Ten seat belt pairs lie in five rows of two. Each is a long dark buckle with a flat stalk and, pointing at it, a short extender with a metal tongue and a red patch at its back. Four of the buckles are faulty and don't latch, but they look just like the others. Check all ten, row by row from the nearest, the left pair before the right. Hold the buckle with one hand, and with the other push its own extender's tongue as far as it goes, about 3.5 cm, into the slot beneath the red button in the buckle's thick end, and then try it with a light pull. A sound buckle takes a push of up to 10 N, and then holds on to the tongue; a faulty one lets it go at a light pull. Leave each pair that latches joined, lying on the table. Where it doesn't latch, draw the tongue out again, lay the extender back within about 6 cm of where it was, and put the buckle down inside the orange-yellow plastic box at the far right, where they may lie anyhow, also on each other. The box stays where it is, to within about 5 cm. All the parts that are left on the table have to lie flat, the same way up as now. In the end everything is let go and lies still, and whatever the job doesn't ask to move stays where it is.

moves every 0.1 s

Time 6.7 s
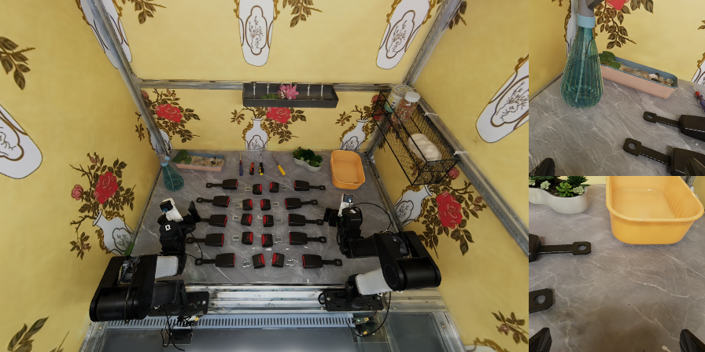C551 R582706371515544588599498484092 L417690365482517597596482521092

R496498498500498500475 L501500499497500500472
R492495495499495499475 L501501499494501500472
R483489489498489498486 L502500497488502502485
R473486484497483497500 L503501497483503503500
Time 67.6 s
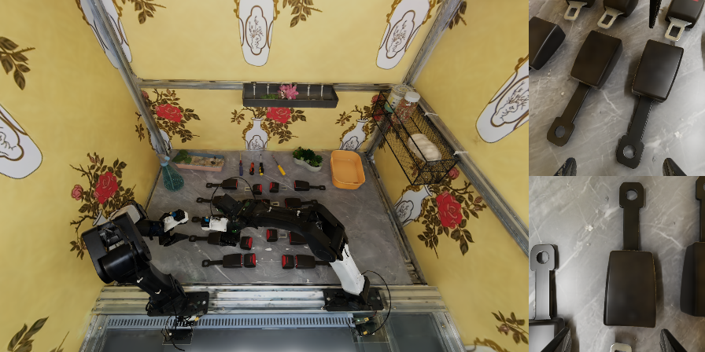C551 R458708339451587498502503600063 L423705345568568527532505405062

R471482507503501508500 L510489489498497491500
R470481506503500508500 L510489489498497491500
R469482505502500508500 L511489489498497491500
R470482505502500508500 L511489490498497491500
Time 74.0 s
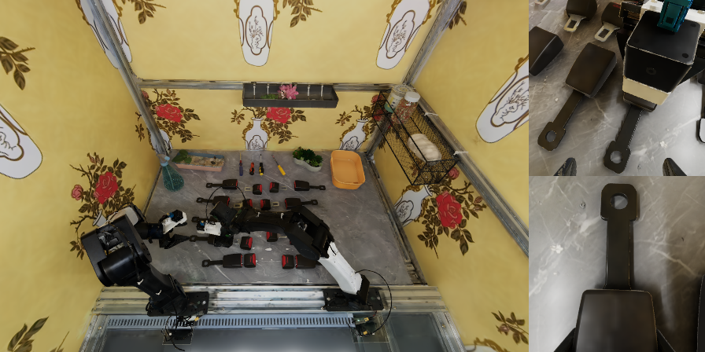C551 R451721342450587501505502600050 L425702342572563528536501407062

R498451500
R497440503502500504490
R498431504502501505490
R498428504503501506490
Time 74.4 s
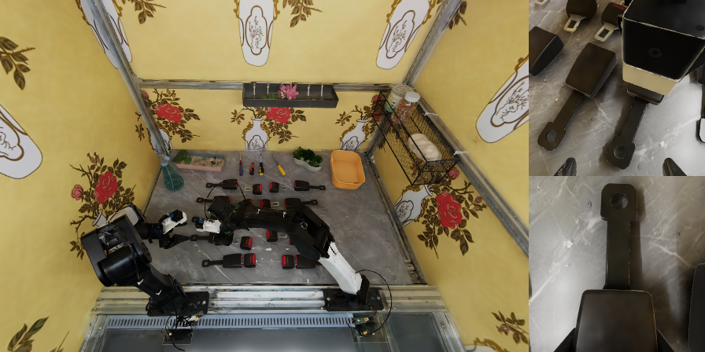C551 R452715341454589499506504600050 L425702342572563528536501407062

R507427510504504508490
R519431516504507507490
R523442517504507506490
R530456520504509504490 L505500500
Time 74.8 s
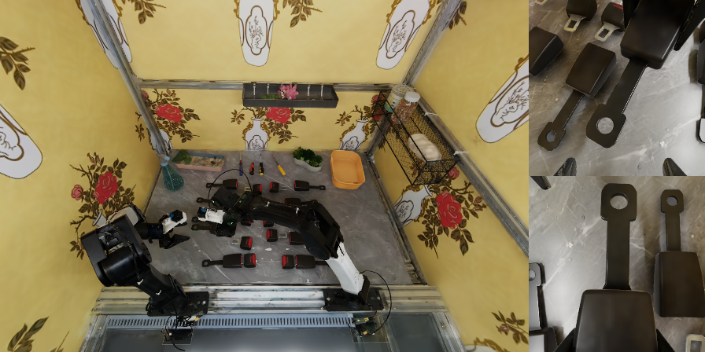C551 R457702346452588503512503599050 L425702342572563528536501407062

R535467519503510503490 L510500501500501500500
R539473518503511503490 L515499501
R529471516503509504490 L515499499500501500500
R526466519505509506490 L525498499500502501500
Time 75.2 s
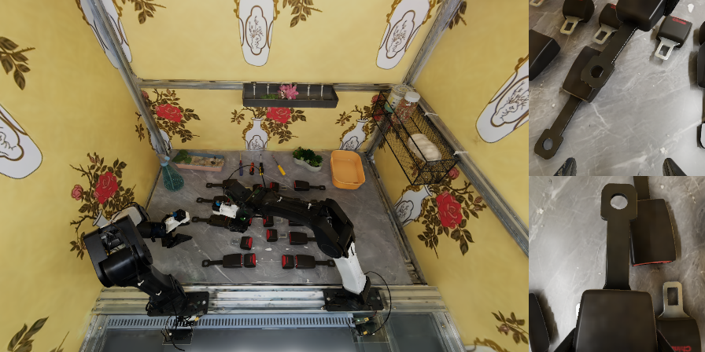C551 R469703350457590506522504597050 L427702342572564527534501406062

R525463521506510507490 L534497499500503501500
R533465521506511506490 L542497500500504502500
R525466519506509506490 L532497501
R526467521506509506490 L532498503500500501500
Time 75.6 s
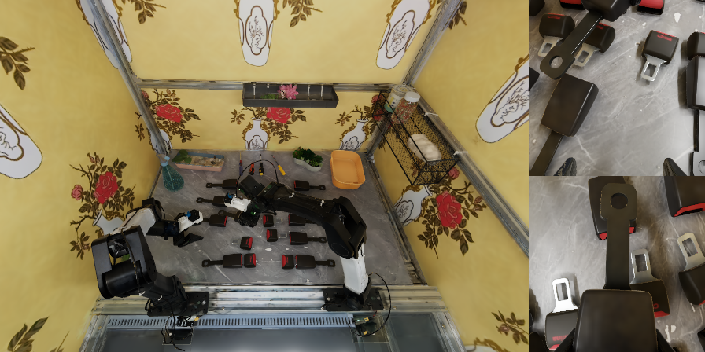C551 R479700355459590511533503594050 L438701342572566522527502404062

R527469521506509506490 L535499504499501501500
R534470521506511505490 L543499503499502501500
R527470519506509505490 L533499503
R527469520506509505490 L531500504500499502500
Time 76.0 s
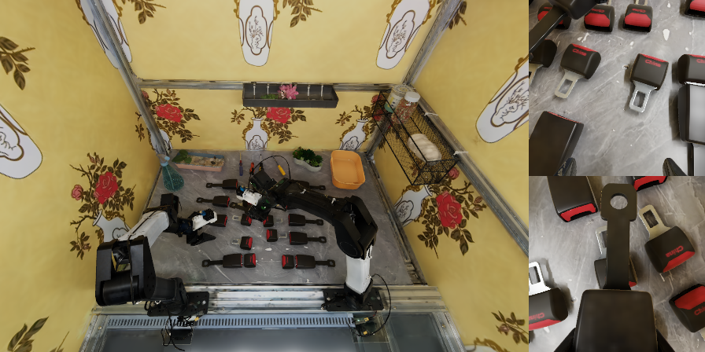C551 R490698361461591516543502590050 L451701342573567517522501402062

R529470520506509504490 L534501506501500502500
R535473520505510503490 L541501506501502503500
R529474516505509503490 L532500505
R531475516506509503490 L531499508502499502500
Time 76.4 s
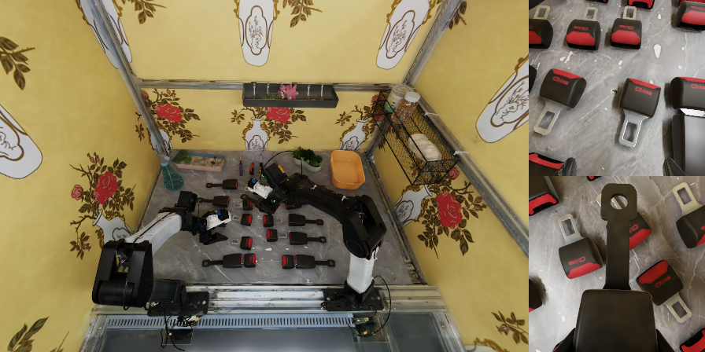C551 R500696368463590521552501585050 L463701341572569511517499401062

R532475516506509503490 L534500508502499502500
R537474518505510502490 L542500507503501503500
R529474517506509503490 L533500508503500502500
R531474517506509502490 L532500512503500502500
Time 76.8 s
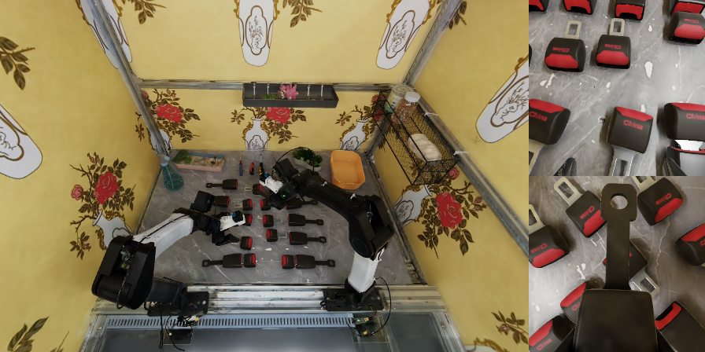C551 R511695373467591525562501579050 L474702340570571507512498401062

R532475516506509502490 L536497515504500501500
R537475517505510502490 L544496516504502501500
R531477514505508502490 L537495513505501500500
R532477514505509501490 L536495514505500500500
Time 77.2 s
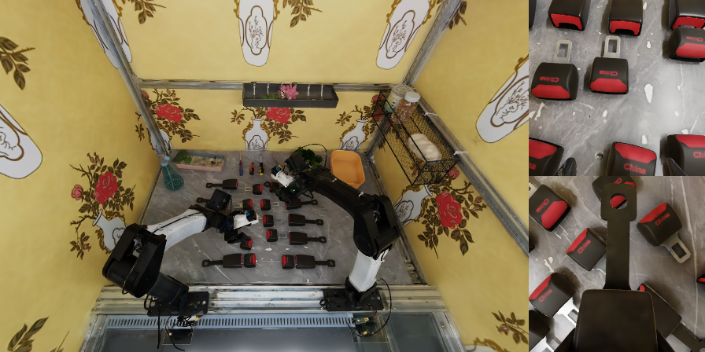C551 R523693379471591529571500571050 L486703341568573503508497400062

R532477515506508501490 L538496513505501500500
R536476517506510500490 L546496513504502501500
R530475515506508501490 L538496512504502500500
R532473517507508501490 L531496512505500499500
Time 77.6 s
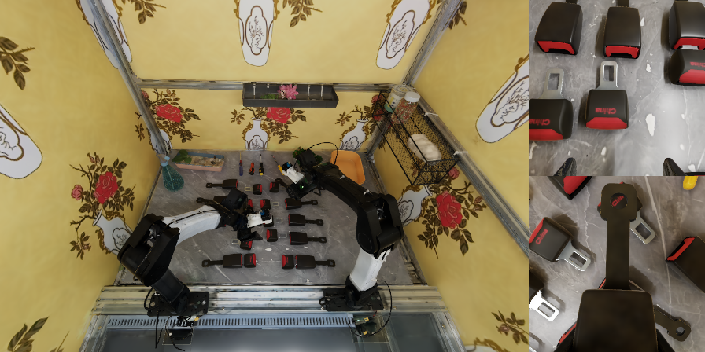C551 R534694384476592531578499563050 L498704342566575500503496400062

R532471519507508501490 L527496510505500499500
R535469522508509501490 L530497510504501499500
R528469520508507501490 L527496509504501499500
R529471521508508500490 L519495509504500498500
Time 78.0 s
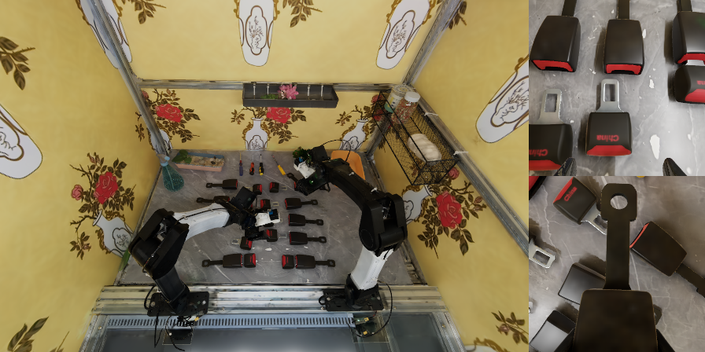C551 R545692388480592534585498553050 L504705343565576498502496400062

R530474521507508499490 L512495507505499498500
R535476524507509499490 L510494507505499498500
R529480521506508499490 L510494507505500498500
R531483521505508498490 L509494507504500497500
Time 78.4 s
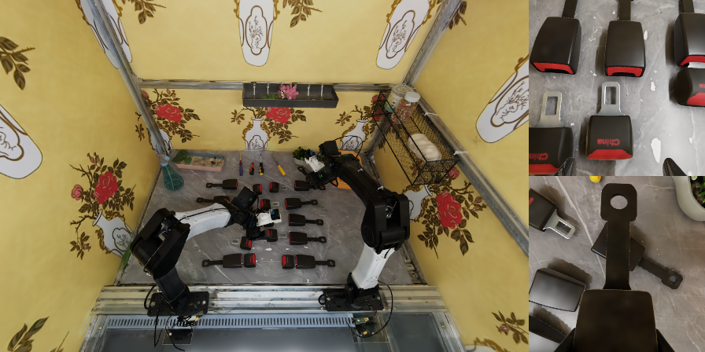C551 R556689394485591538590496544050 L505705343565576499502497400062

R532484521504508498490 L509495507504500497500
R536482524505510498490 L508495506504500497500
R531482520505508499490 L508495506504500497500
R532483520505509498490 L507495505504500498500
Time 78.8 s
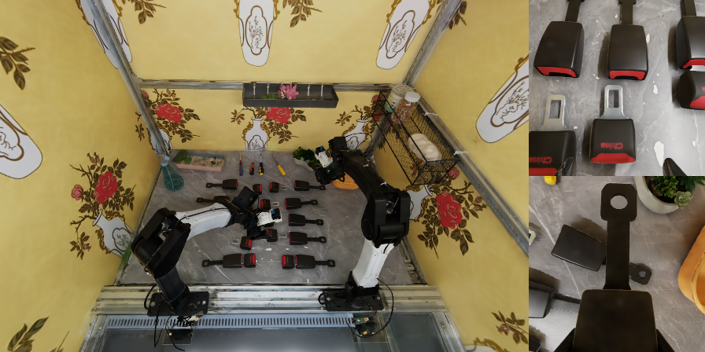C551 R566688399491592539594495535050 L506704344566575500502498400062

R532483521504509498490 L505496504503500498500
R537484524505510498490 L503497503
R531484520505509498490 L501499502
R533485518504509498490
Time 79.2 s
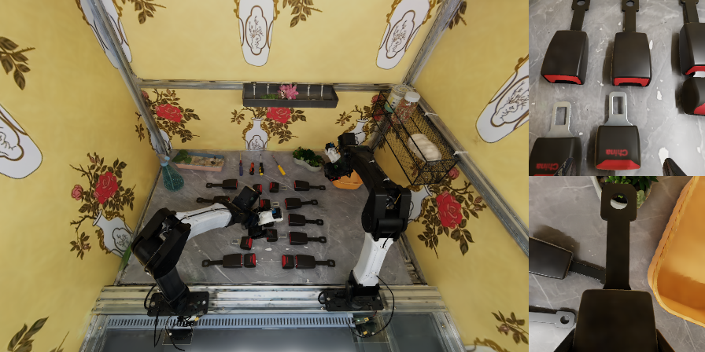C551 R577688405496592539597493525050 L507704345567574502502500400062

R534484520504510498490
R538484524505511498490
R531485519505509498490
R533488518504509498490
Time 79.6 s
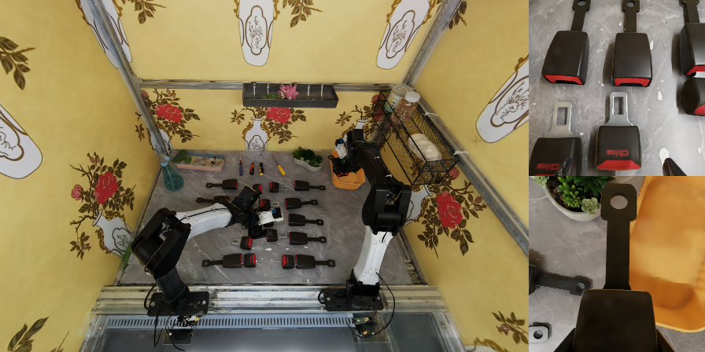C551 R588688410501592540599492515050 L507704345567574502502501400062

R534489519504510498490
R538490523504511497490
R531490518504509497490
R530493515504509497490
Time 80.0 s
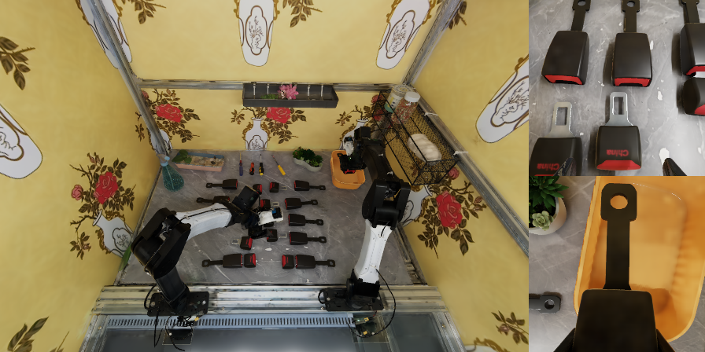C551 R598691416506592539599491505050 L507704345567574502502501400062

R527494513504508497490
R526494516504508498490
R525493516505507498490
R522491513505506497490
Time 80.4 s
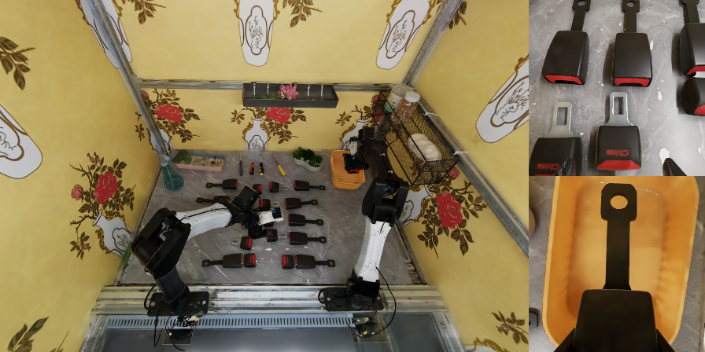C551 R605694419509592538600491498050 L507704345567574502502501400062

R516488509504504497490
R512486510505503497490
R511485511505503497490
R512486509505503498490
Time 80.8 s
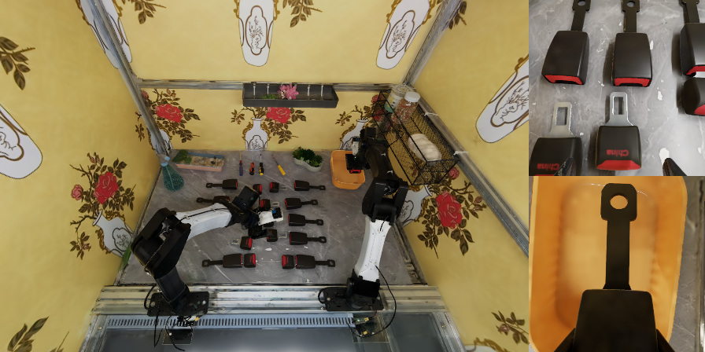C551 R608695421511592538599490495050 L507704345567574502502501400062

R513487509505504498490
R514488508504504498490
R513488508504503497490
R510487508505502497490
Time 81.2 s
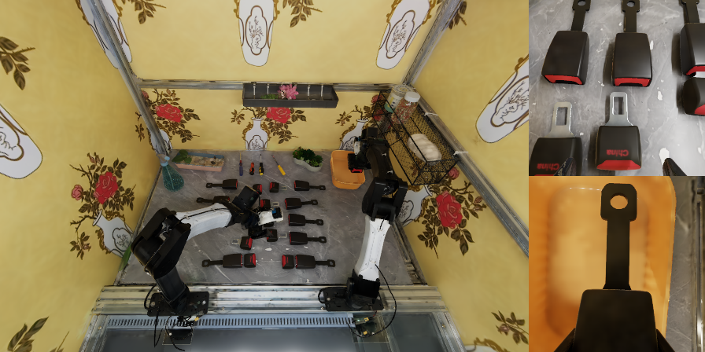C551 R610697422512592537599490492050 L507704345567574502502500400062

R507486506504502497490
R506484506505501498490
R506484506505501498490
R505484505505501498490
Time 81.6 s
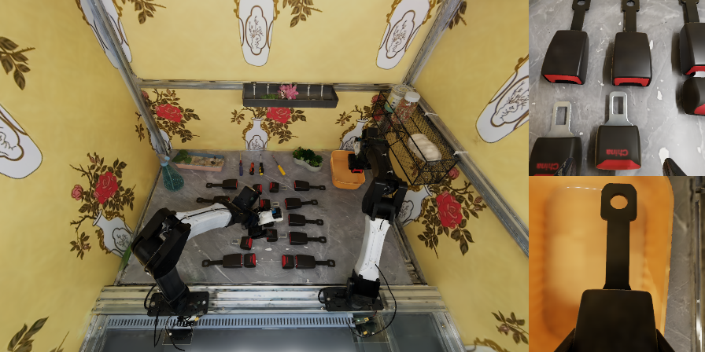C551 R611697422513592537599490492050 L507704345567574502502500400062

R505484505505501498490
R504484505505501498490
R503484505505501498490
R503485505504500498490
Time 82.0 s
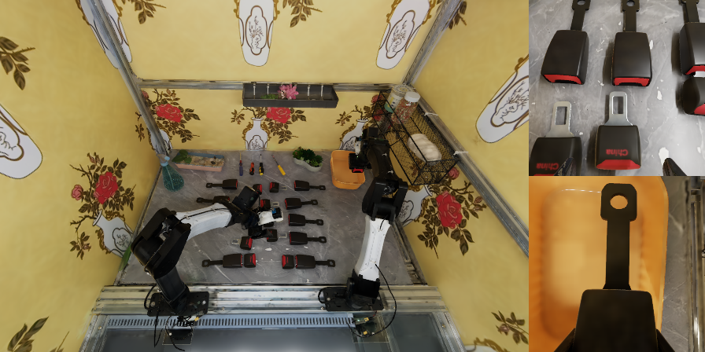C551 R612696422514592538599489491050 L507704345567574502502500400062

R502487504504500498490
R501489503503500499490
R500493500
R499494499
